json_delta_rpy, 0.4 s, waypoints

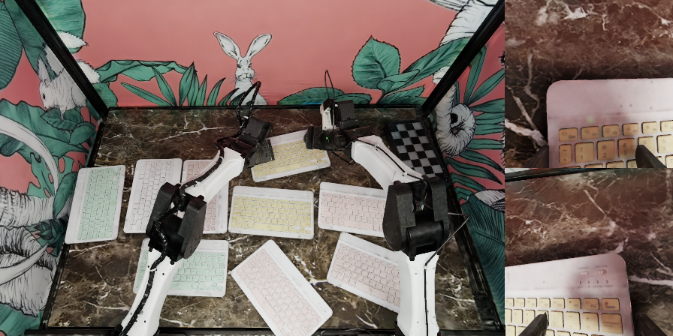R 580 -155 56, 54 27 -80, 8 -96 -27, 66. L 545 30 23, 51 -17 -85, 13 -95 27, 66. Camera 38 31 865, 48 2 -88, 0 -100 -2

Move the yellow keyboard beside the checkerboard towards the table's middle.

{"right": {"position": {"x": -15.8, "y": 31.0, "z": -61.4}, "rotation": {"roll": 1.9, "pitch": 2.1, "yaw": 2.7}, "grip": 0.72}, "left": {"position": {"x": 5.5, "y": -26.6, "z": 12.5}, "rotation": {"roll": -5.1, "pitch": -2.6, "yaw": -3.5}, "grip": 0.72}}
